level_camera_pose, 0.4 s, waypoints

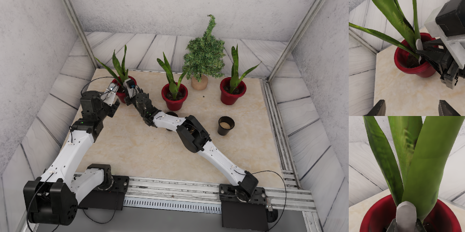R -245 731 657, -61 -8 79, 79 1 61, 18. L -282 654 523, 3 42 91, 86 46 -24, 55. Camera 881, 1 84 55, 100 -1 0
R439683414439492579579501561018 L430664381503542591586546476055

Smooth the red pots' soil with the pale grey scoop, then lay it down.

R438684414442495581581500558004 L430664381503542591586546476054
